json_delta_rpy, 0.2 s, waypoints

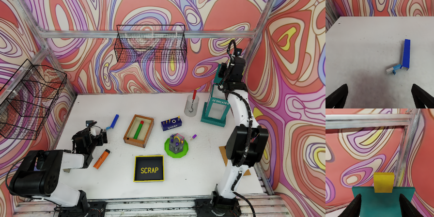R 577 -417 362, 92 -31 -22, -32 -95 -1, 57. L 375 313 68, 89 7 -46, 6 -100 -4, 90. Camera -124 -49 874, 64 -2 -77, -3 -100 0

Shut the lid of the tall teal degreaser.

{"right": {"position": {"x": -2.1, "y": -6.6, "z": 8.2}, "rotation": {"roll": -0.6, "pitch": -0.3, "yaw": -0.5}, "grip": 0.64}, "left": {"position": {"x": 0.0, "y": 0.0, "z": 0.1}}}
